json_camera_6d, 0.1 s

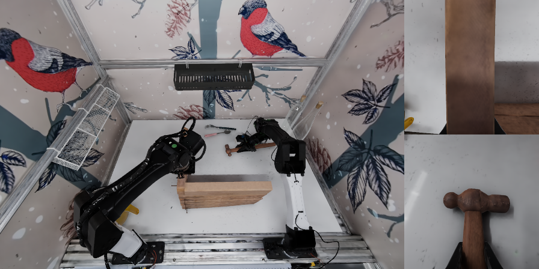R 216 88 946, -70 51 50, -19 -81 56, 24. L -83 145 681, -7 36 93, 100 3 7, 30. Camera 798, -1 -64 -77
{"right": {"position": [0.216, 0.088, 0.946], "rotation": [-0.690, -0.295, -0.661, -0.193, -0.805, 0.561], "gripper": 0.024}, "left": {"position": [-0.083, 0.145, 0.681], "rotation": [0.008, -0.932, 0.363, 0.997, 0.035, 0.067], "gripper": 0.030}}

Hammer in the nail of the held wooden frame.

{"right": {"position": [0.216, 0.088, 0.946], "rotation": [-0.690, -0.295, -0.661, -0.193, -0.805, 0.561], "gripper": 0.000}, "left": {"position": [-0.083, 0.117, 0.653], "rotation": [-0.031, -0.941, 0.338, 0.999, -0.032, 0.002], "gripper": 0.000}}
